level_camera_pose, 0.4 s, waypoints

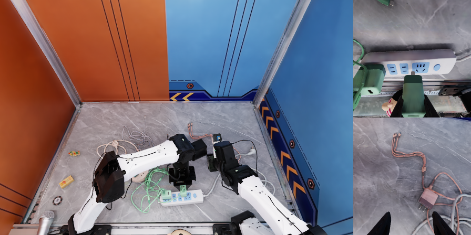R 172 743 409, -5 70 71, 99 -8 15, 57. L 24 773 280, 6 96 -29, 100 -4 8, 25. Camera 875, 0 76 65, 100 0 0
R543686352495570571599492515057 L506693320506596471600496508025

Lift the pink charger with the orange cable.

R549686355513580558598500479057 L504693317503595468600500508014
